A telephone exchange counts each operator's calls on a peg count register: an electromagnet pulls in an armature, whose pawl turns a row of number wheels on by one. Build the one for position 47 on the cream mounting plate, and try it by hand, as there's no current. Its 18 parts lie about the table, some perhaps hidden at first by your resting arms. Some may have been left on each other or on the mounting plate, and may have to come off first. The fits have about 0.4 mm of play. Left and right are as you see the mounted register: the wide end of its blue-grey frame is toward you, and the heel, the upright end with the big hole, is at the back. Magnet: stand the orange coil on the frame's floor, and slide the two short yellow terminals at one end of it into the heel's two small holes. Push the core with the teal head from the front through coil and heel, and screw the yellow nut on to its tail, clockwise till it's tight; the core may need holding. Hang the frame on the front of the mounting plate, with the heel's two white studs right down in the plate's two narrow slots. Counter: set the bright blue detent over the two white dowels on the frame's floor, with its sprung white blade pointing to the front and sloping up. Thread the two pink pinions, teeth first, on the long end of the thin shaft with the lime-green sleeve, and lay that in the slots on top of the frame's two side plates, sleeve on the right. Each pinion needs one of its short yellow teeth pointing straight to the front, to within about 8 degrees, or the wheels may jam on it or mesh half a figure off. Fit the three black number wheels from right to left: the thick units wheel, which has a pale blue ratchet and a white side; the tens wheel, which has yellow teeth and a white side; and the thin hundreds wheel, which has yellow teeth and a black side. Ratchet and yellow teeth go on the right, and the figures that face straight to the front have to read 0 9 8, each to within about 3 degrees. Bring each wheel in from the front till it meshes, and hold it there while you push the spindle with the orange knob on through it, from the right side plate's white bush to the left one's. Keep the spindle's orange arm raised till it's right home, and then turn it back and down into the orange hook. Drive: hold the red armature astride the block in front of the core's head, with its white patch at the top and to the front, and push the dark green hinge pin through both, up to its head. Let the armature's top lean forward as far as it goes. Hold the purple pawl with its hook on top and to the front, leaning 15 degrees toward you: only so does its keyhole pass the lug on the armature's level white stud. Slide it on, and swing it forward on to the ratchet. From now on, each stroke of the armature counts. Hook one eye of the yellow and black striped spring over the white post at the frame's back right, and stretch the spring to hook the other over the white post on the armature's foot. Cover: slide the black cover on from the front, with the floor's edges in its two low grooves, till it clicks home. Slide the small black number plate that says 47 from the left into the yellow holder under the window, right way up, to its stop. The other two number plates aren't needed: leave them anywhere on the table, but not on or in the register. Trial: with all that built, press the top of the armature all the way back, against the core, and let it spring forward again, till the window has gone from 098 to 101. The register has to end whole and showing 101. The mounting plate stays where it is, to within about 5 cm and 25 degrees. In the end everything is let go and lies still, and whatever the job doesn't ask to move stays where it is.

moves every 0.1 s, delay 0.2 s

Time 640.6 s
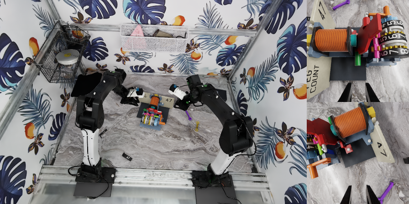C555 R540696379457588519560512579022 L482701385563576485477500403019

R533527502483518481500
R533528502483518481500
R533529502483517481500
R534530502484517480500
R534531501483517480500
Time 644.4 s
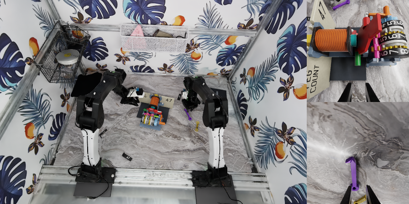C555 R566727387507598483596498529022 L482701385563576485477500403019

R494510501
R494508501501500501500
R494508500
R495509499
R495509499
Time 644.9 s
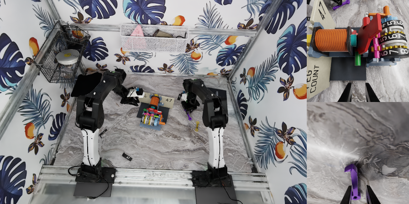C555 R566730387507598483596498528022 L482701385563576485477500403019

R495507499
R495505500
R495505499
R495504499
R495504499
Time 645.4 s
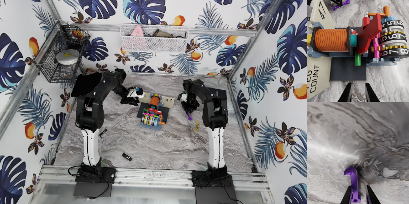C555 R566731387507598484596498528022 L482701385563576485477500403019

R496503500
R497502500
R498502499
hold
hold
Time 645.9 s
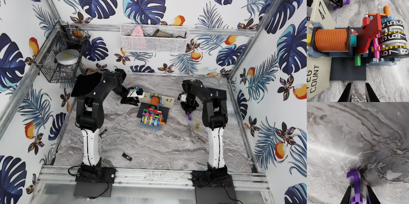C555 R565732387507599484596498528022 L482701385563576485477500403019

hold
R499500500500500501478
R499500500500500501478
R500500500500500500493
R500500500500500500493
